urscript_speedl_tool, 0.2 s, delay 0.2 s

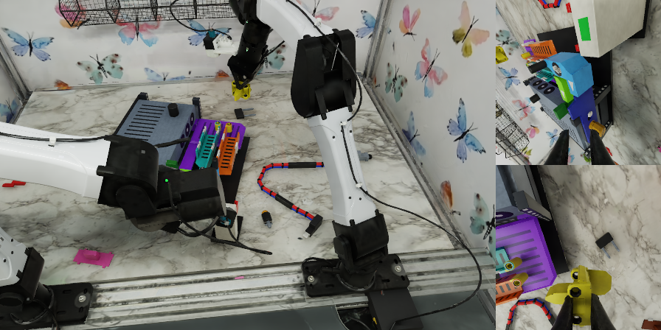R -21 512 777, -23 96 18, 42 -7 91, 18. L -136 520 425, 0 69 73, -32 69 -65, 22. Camera 685, -1 72 69, 100 1 0

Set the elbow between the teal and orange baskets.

speedl(in_tool([0.010, -0.030, 0.047, 0.07, -0.02, -0.15]), a=5) # right
rq_move(255) # right
speedl(in_tool([0.000, 0.000, 0.000, 0.00, 0.00, 0.00]), a=5) # left
rq_move(197) # left
